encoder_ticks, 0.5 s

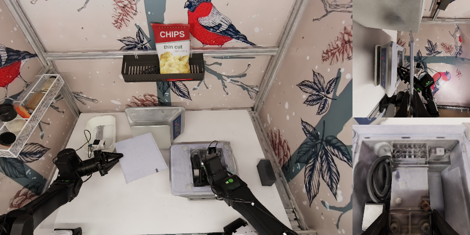R joints 26 53 33 -32 16 19, 255 -236 117, 64 0 -77, 1 -100 0, 57. L joints -1 69 25 34 65 -82, 284 142 214, 39 -92 -9, 5 -8 100, 4. Camera -125 -85 900, 67 -1 -74, -3 -100 -1
2345,2654,2428,1679,2226,2260,57,2034,2834,2333,2435,2792,1119,4

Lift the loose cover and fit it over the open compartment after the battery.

2345,2654,2428,1679,2226,2260,17,2165,2656,2272,2310,2829,1129,0
